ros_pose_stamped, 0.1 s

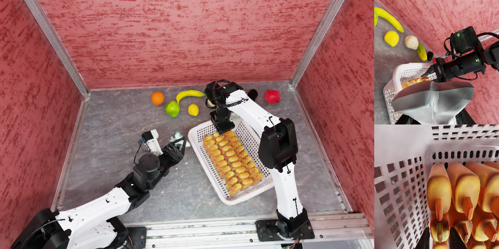R 389 -109 94, 1 -1 -100, -93 -36 0, 19. L 276 62 210, 81 -57 -14, -18 -47 87, 41. Camera -107 44 890, 56 -1 -83, -5 -100 -2
right_pose: {position: {x: 0.3889, y: -0.1092, z: 0.0940}, orientation: {x: 0.824, y: -0.567, z: 0.005, w: 0.003}}
right_gripper: {position: 0.0194}
left_pose: {position: {x: 0.2761, y: 0.0619, z: 0.2102}, orientation: {x: 0.735, y: 0.171, z: 0.439, w: 0.487}}
left_gripper: {position: 0.0411}

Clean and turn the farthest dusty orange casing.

right_pose: {position: {x: 0.3891, y: -0.1091, z: 0.0939}, orientation: {x: 0.824, y: -0.567, z: 0.005, w: 0.002}}
left_pose: {position: {x: 0.2764, y: 0.0631, z: 0.2238}, orientation: {x: 0.716, y: 0.171, z: 0.453, w: 0.502}}
left_gripper: {position: 0.0306}
